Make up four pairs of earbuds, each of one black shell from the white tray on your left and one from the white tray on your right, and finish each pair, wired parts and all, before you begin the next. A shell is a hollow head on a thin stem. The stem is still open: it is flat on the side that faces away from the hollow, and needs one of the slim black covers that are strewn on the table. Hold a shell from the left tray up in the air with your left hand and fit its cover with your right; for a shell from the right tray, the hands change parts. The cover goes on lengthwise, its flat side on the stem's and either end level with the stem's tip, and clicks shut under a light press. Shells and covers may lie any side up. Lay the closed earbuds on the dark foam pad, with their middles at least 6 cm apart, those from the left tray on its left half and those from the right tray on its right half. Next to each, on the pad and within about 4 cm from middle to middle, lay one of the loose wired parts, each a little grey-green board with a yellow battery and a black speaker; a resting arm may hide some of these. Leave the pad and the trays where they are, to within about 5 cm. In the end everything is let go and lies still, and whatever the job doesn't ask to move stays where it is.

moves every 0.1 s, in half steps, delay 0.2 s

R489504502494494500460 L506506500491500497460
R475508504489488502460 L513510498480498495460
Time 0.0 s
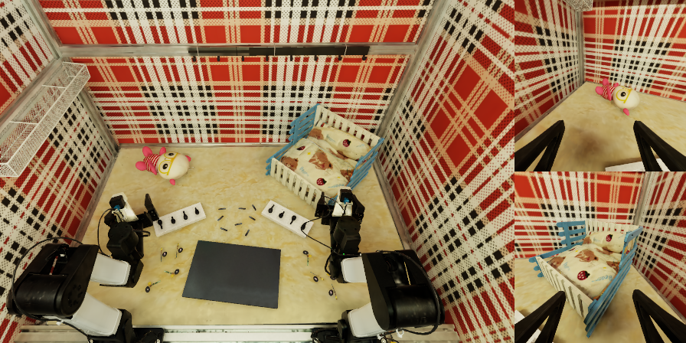C551 R565685376515509599599495486088 L399685371470506595595493530089

R441516511472470501460 L530520498453496488461
R408518518459452502472 L545528499433492480480
R366530524439432493481 L560558492396490469490
R341552522421418484495 L564604474362486465500
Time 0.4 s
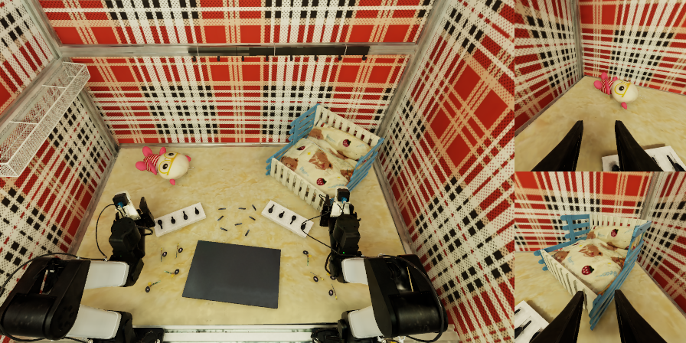C551 R561686376508516598600495493033 L403685371472516595595494530036

R324580511408408465500 L574644454332486459500
R324600499404404453500 L588650438313488452500
R327614485408402435500 L595642426315488448500
R335612473416400425500 L596632411320488444500
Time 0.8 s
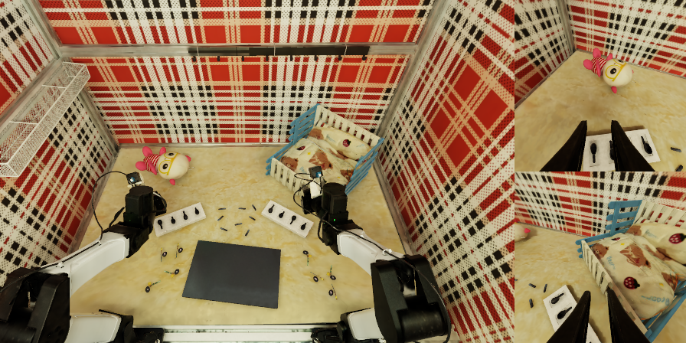C551 R537685386474543587594491533022 L412689377476555580594493533031

R346604468433398414500 L583610400345488451500
R359598466446398408500 L564584393372490460500
R393600462461410414500 L535546396413490475500
R425600460471422420500 L514512414450492486500
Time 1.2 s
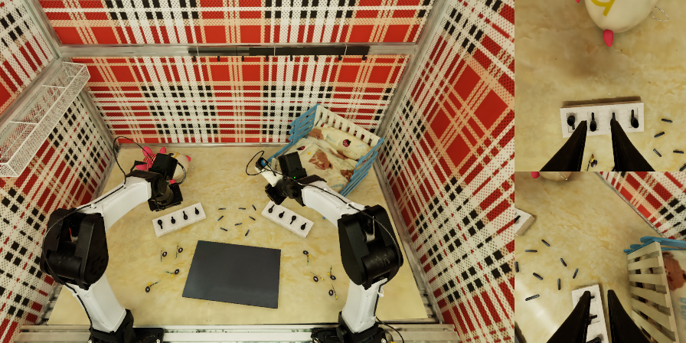C551 R506697391462578549561481577022 L425705378492596528593497537031

R474584459478446437500 L503494444472492494500
R500562470485464452500 L500490470484494496500
R518536474490480469500 L498490482490496499500
R516518485494488481500 L496490488494496500500
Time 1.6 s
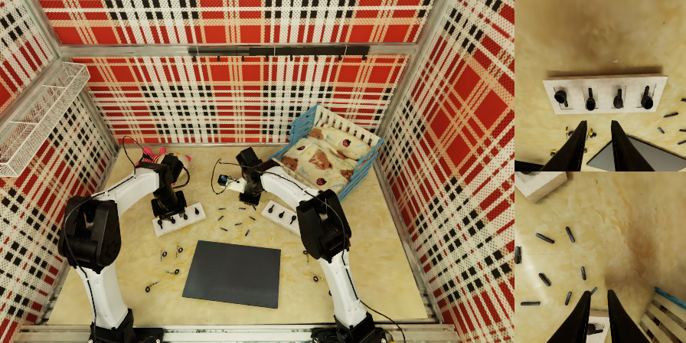C551 R489710389476593528520477595022 L428709368499600502592500539031

R514510490494494487500 L496494492496496501500
R511508493494496492500 L496496494
R509508493494498494500 L496496499
R509510493494498494500
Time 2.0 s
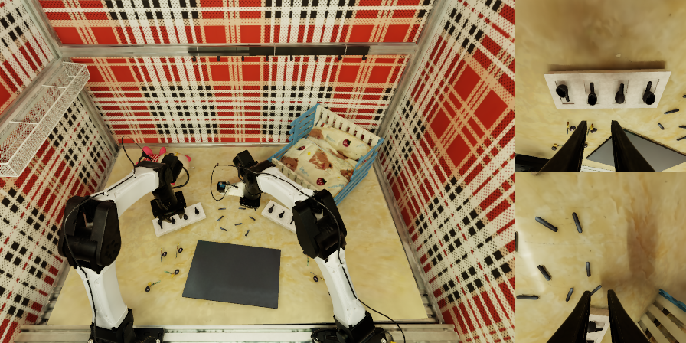C551 R490712388482595526513476596022 L428709367500600499592501540031

R506510494496498494500
R506508496
R503504497
hold
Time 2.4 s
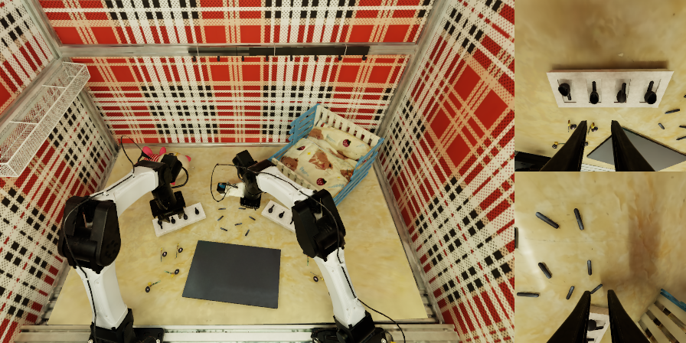C551 R491713387483596524512478597022 L428708366500600498591501541031

hold
hold
hold
R496500501 L498500506
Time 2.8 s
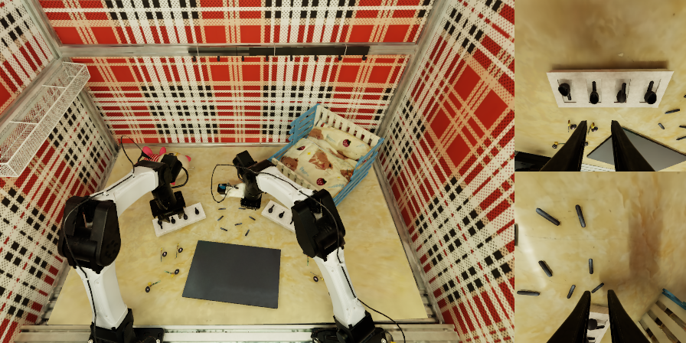C551 R492713387484596523511478597022 L428708366500600498591501541031

R491500501 L494500506
R480500501501502504500 L487500512500498500500
R470500500502504505500 L479502516500496500500
R463500497504504508500 L479506516
R456498497504506508500 L482514508
R463498502504506508500 L492524499494502500500
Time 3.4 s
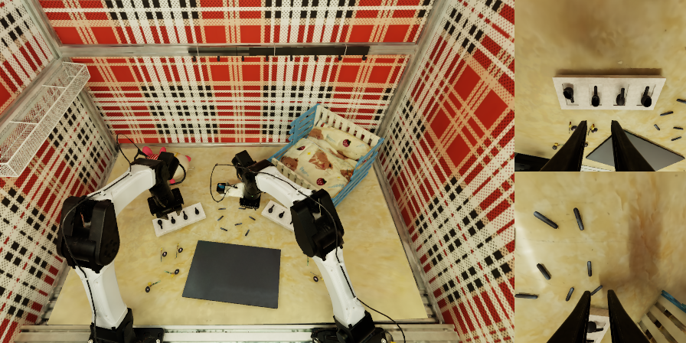C551 R490713387484596524511478597022 L426706369500600501590500543031

R473500505504506506500 L497528497494502500500
R483510505504506506500 L499538496
R488518504502504505500 L499550496496504501500
R489532502 L499558491494504500500
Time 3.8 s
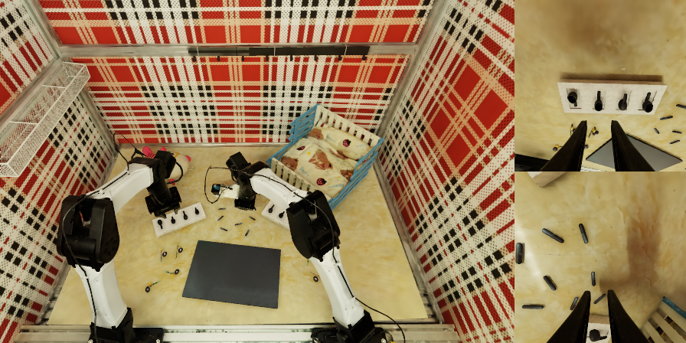C551 R486714387482595525512477597022 L424707370500600500589500545031

R493550495 L499562491493504502500
R496558492 L498554493494504500500
R496554492 L500544494
R493536495 L499534491
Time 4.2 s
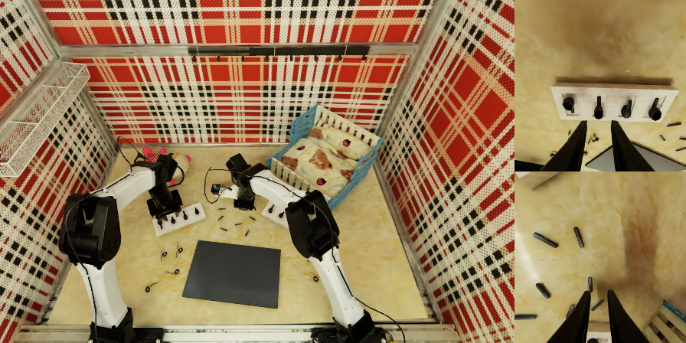C551 R485717388481595526513476596022 L424712370500600500589500545031

R492522497 L499528491
R492514497 L500526489496504501500
R496514494 L498526487494504500500
R496514492 L498526487493504502500
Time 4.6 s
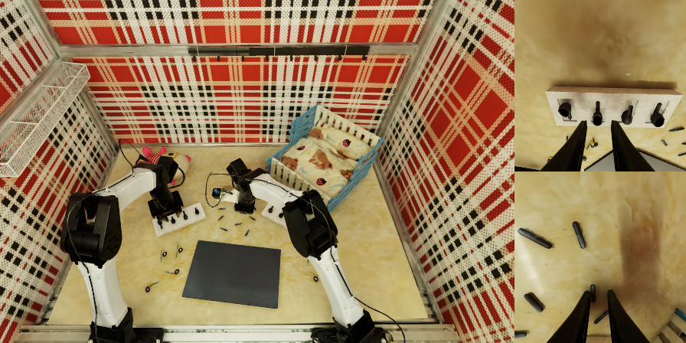C551 R485721388482595526513476596022 L424714371500600501589500545031

R497514490 L500522489494502500500
R497514490 L500514494
R497514490 L499506496
R497514490
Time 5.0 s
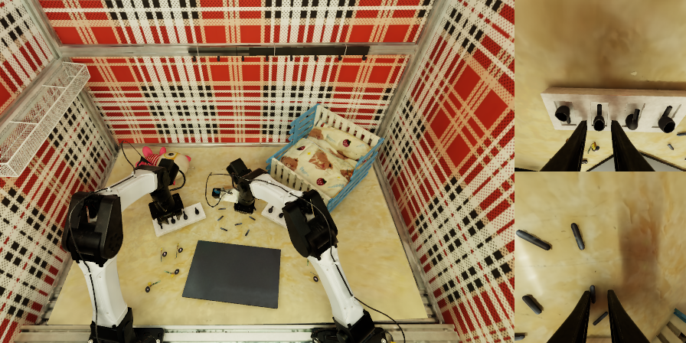C551 R485721388481594527513475596022 L424716369500600498590501544031

R500514489
R500514487
R501514485
R501514485
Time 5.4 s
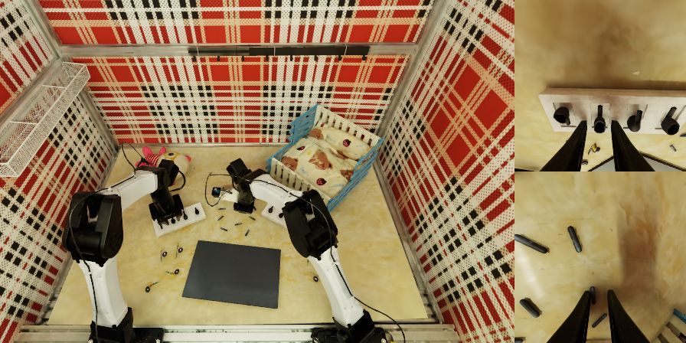C551 R484721389480594528515475596022 L424717369500600498590501544031

R502506488
R501498490
R503492491493500495500
R503484492491500495500
R500484494485498495500
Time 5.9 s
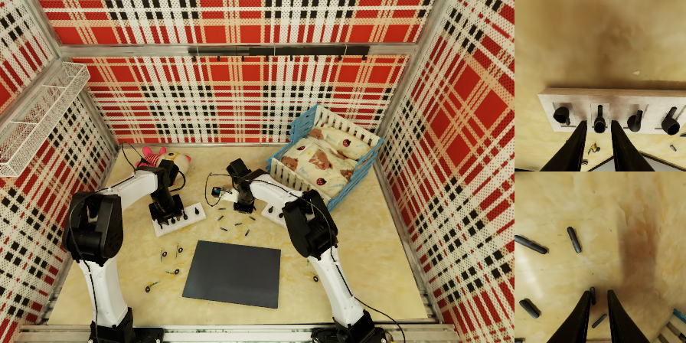C551 R484721389480594528515475596022 L424717369500600498590501544031

R499484496481496493500
R501488492476494491500
R507490486470494489500
R512494479470494489500
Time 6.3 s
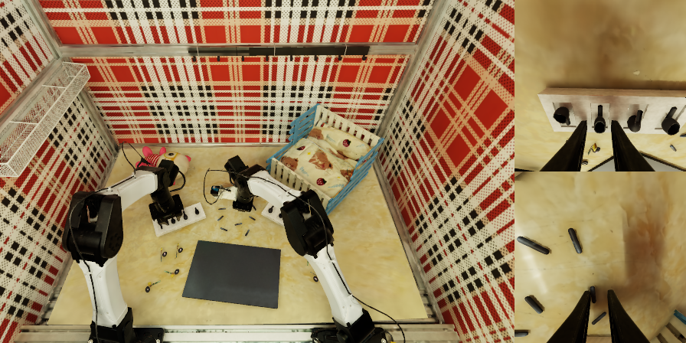C551 R484720389483596523514480597022 L424717369500600498590501544031

R516494474472494490500
R519494471476494491500
R517494476483494494500
R517496483489496496500
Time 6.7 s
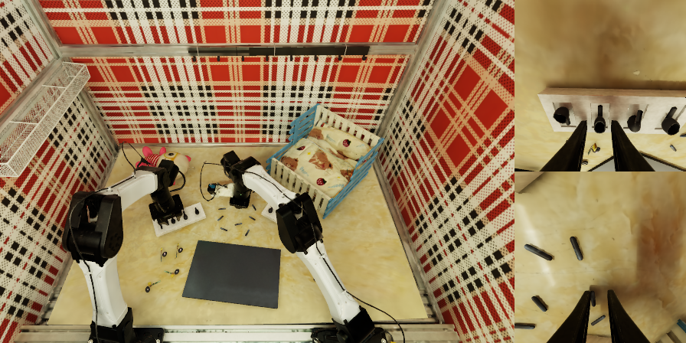C551 R482720389486598513512489599022 L424717369500600498590501544031

R513500488492496497500
R511506493494496500500
R508512494496496501500
R508514494
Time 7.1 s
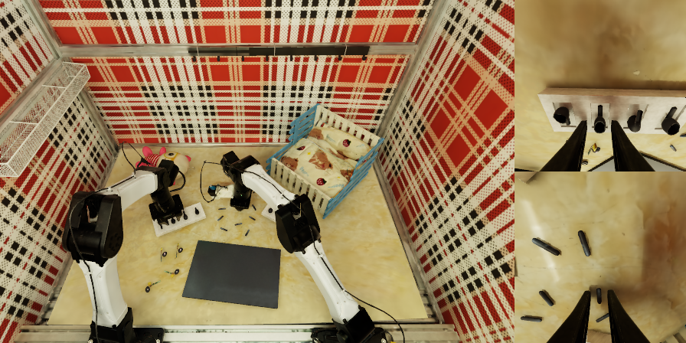C551 R483721387488599508511493599022 L424717369500600498590501544031

R507508498
R507506498
R507506498
R508508496
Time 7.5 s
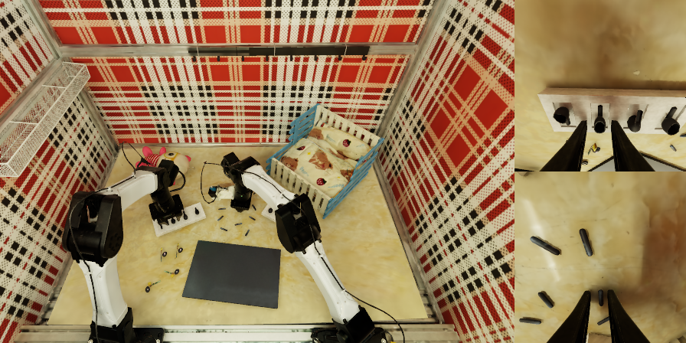C551 R483722386488599508511494599022 L424717369500600498590501544031

R510506497
R508506496
R508506496
R510508497
R508506496
R510500497
R511494500
R515494501
R515494505
R515496505
R514496503
R510502501
R509506499
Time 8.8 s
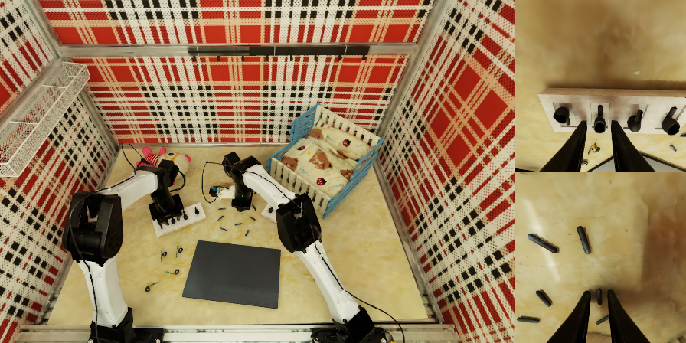C551 R484722387488599507511494599022 L424717369500600498590501544031

R509506499
R509506499
R510506497
R510506497
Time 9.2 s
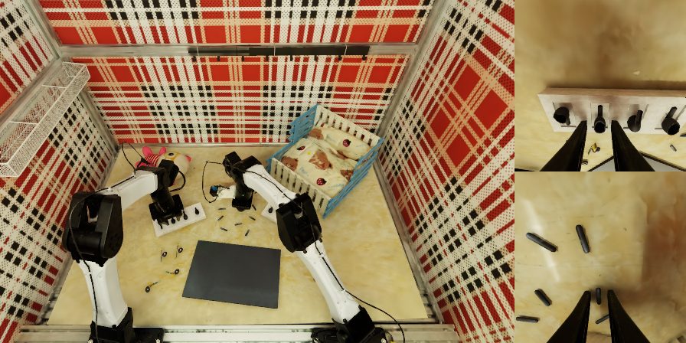C551 R484722387488599508511494599022 L424717369500600498590501544031

R510506497
R510506497
R510506497
R510506497
R510506497
R509506499
R509506499
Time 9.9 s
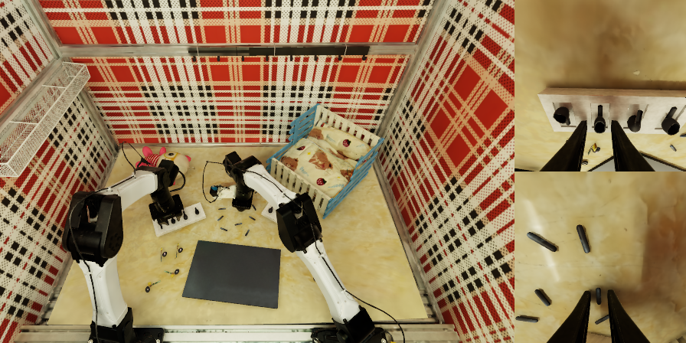C551 R484722387487599507510494599022 L424717369500600498590501544031

R509506499
R509506499497500497495 L499500502500500500495
R509506499497500497495 L499500502500500500495
R508504501499500497492 L499500502500500500492
R508504501499500497492 L501500503500500500492
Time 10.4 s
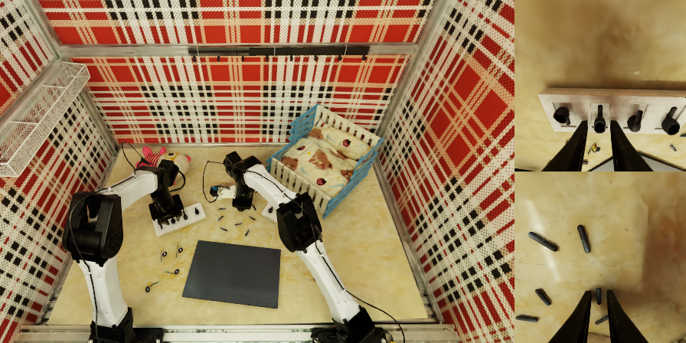C551 R484722387487599507510495599019 L424717369500600498590501544028

R508504503499500497494 L501500503502500501492
R508504503501500496495 L501500503502500501492
R508504503501502496495 L502500501500500500492
R507504505501502498495 L500500500499502502494
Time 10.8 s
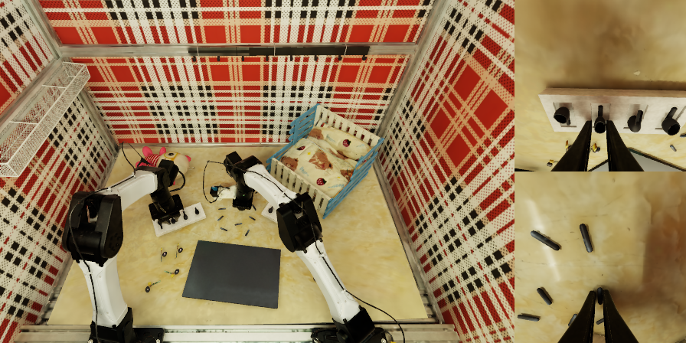C551 R484722387486599506509496599007 L424717369500600498590501544016

R505504504 L500500500499502502494
R505504504 L502500501500500500495
R505504504 L501500503500500500495
R505504504501502498506 L501500503500500500506
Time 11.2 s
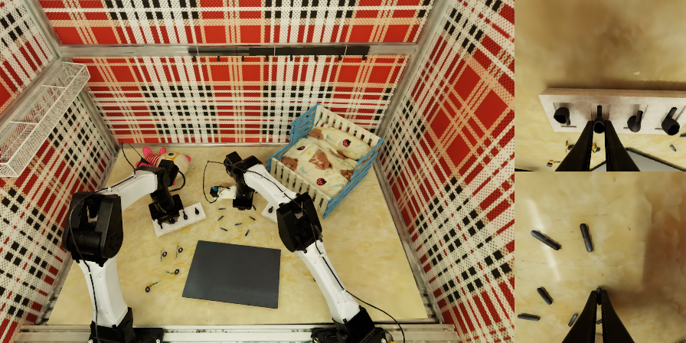C551 R484722386486599506509496599004 L424717369500600498590501544013

R505504504
R506504502
R505504504
R507494498 L501490503
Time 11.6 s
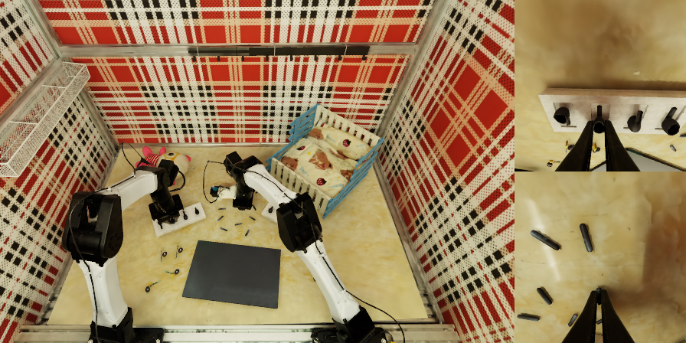C551 R484722387486599506509496599004 L424717369500600498590501544014

R511484493 L501480503
R520456480500500500500 L502456501502502501500
R527430465499500502500 L502434494501504503500
R528402444501500522500 L517424483514520507500
R517376434506498543500 L530418475526534511500
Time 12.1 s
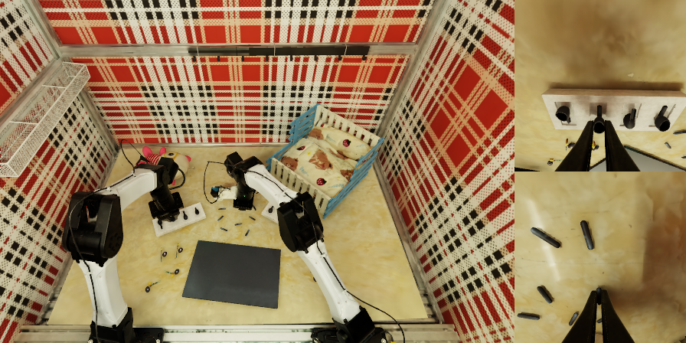C551 R486722385487599505510496599004 L424715370500600499590500544014

R502340418513496581500 L556424456548562515500
R478316418523496614500 L573436452564580517500
R468302406527494639500 L585444452583596511500
R459294402529492655500 L596436471598604499500
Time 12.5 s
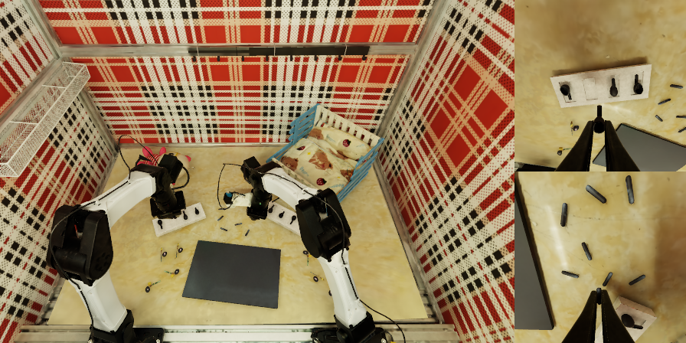C551 R497713370475597499513504599005 L431703364498599513597499525014

R454290396530488659500 L605426485606608483500
R458282392531484662500 L615416492607610468500
R462290404531482645500 L629408489603614450500
R472296411533478629500 L642402477599618438500
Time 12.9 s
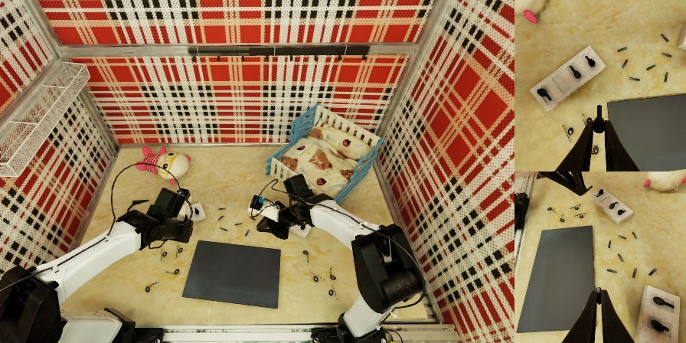C551 R500695350423563508517508598005 L444697352516586549596498471014

R484322426529480602500 L650394462590622422500
R493342432528480582500 L651382452584624409500
R498362442526482563500 L642374442570620404500
R499380455529484544500 L629372430561616401500
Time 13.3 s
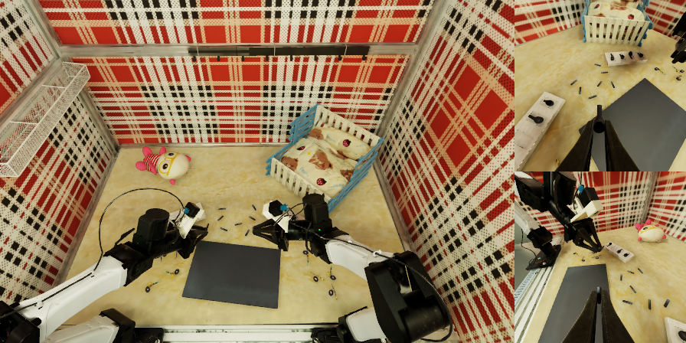C551 R497683342403522511514511598004 L461691347565553554567493426014

R498402470526486528500 L600378429551600412500
R497424478523490519500 L577388428542586419500
R499444480517492512500 L550408433534566440500
R498452482516492510500 L529420442531548456500
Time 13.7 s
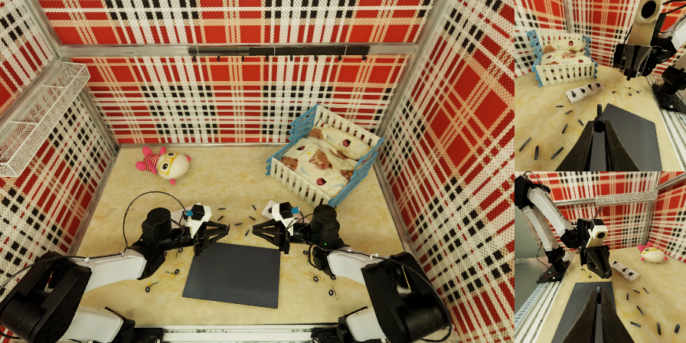C551 R497673338400503509509508599004 L478683344595516526528489405014

R498460482514494507500 L514428456529532468500
R497466484511494506500 L503438469525520479500
R497478490508496503500 L502460477517512487500
R499490497 L500478483511508493500
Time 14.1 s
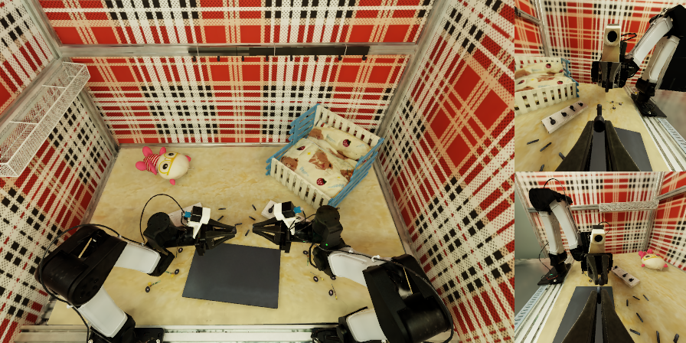C551 R497668337400499507507503600004 L483676339600495507507493400014

L500488487508506496500
L500492489505504498500
R499498504 L500496494
R499498504
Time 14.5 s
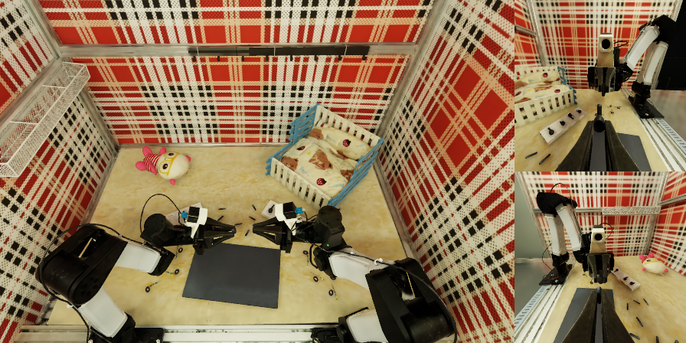C551 R497667336400497505505501600004 L483673338600491503503498400014

R499498504
hold
hold
hold
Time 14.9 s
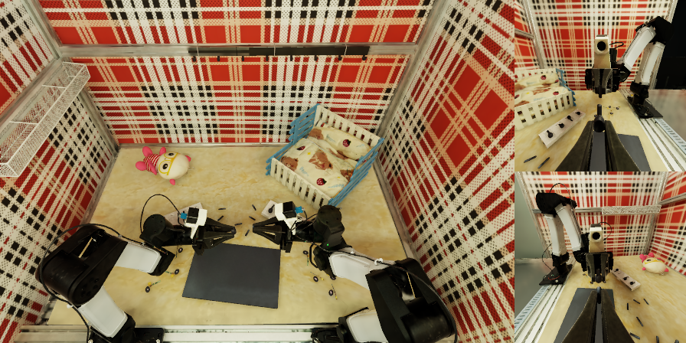C551 R497667336400498505505502600004 L483672337600490502502500400014

hold
R496500501
R491500501501502503500
R478502501
R468506501503502503500
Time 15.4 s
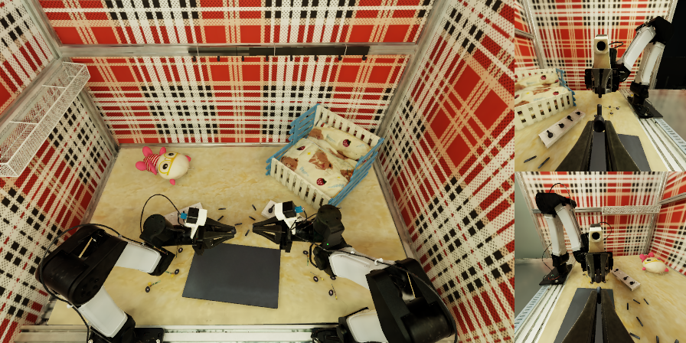C551 R497667336400498505505502600004 L483672337600490502502500400014

R462510505
R461510509503506503500
R471506511505506504500
R477504511505506504500
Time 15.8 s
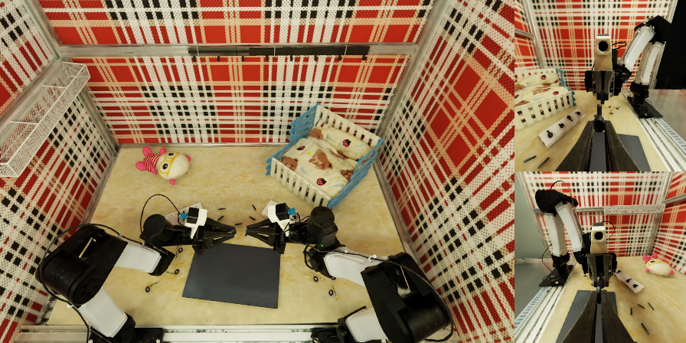C551 R492668335400497504504502600004 L483672337600491502502500400014

R488500510505506504500
R493498508505504504500
R495498507503504503500
R498502506
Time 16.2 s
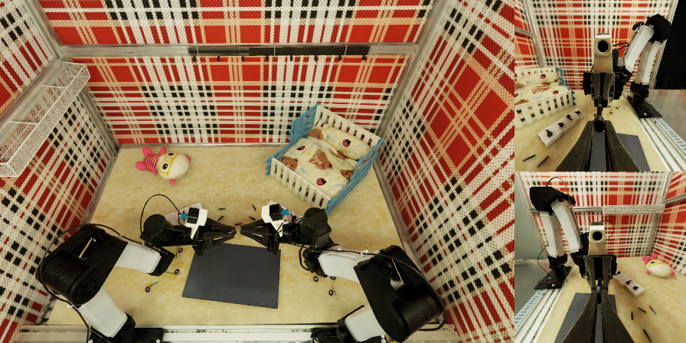C551 R489668336400496505505501600004 L483672337600491502502499400014

R498504506
R497504503
R497504503
hold
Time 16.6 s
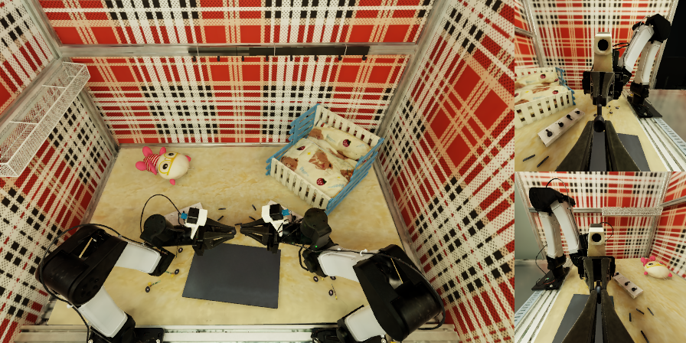C551 R489668336400495506506500600004 L483672337600491502502499400014

hold
hold
hold
hold
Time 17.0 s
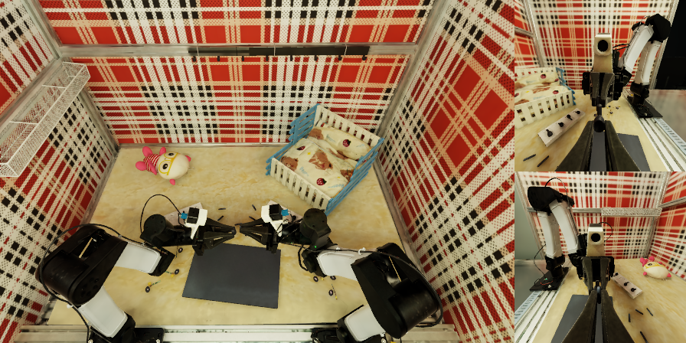C551 R489668337400495507507499600004 L483672337600491502502499400014

R496504499
R494504498
R488504498
R485504499
R483502500
R480502501
